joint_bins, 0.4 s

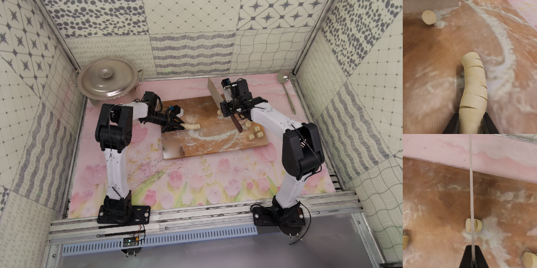R joints 24 103 78 -22 0 0, 445 -100 131, 60 28 -75, 42 -91 -1, 3. L joints -9 126 79 -29 59 74, 398 97 35, 0 -88 -48, -100 0 0, 23. Camera -185 20 944, 51 -1 -86, 1 -100 2

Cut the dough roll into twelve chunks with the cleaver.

103 135 138 122 110 105 0 128 128 128 128 128 128 63
